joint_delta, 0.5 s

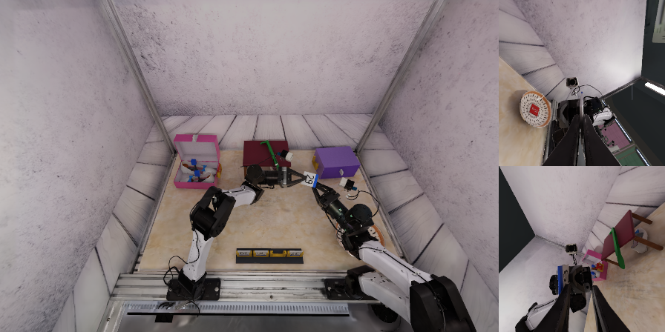R joints 14 56 16 48 -20 72, 308 -170 260, 82 55 13, 30 -22 -93, 29. L joints -36 123 79 71 62 -91, 329 -122 284, -19 -96 20, -37 26 89, 2. Camera -139 71 902, 65 2 -76, 0 -100 -2

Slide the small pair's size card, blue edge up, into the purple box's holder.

R463403465453458509501 L500512494466521503498
